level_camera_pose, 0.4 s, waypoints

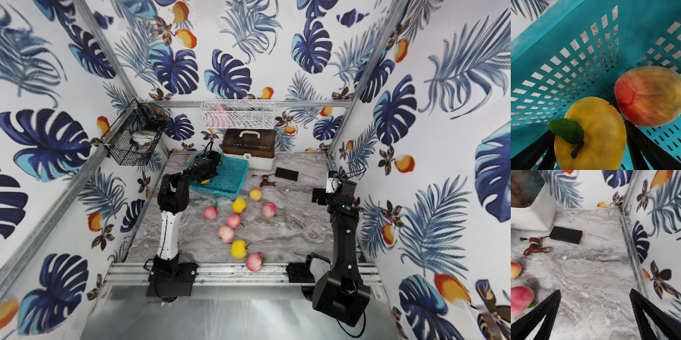R 317 689 424, 5 66 75, 100 0 -8, 93. L -322 847 638, -47 81 35, 77 17 62, 81. Camera 895, 0 78 63, 100 0 0
R579672356505566575600500492093 L419712409453581535577517562081

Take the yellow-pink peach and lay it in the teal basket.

L420709403450582526575527560083
